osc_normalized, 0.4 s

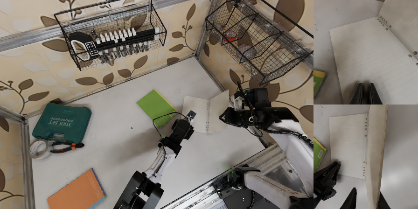R 254 -377 129, 38 7 -92, -55 -78 -29, 26. L 336 -251 16, 40 -72 -57, -88 -48 0, 12. Camera 170 16 766, 40 -19 -90, -43 -90 1

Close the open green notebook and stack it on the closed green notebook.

[0.039, 0.047, 0.011, -0.138, 0.108, 0.014, 1.00, 0.000, 0.000, 0.000, 0.007, -0.001, 0.000, 0.75]
